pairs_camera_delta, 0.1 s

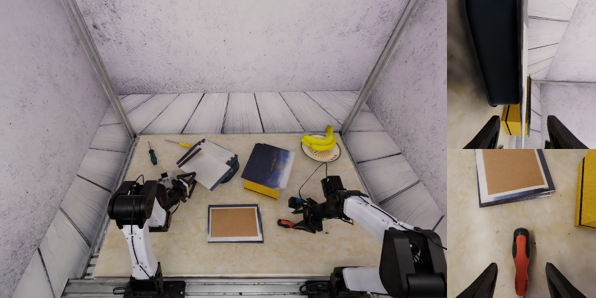R 273 266 842, -59 44 68, 20 -73 65, 54. L -129 128 952, 62 -53 58, 4 -72 -70, 49. Camera 880, -2 -66 -75

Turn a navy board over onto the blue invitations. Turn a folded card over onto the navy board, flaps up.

R: position x=+0 y=+0 z=+0 grip=+1 | L: position x=+0 y=+0 z=+0 grip=-3
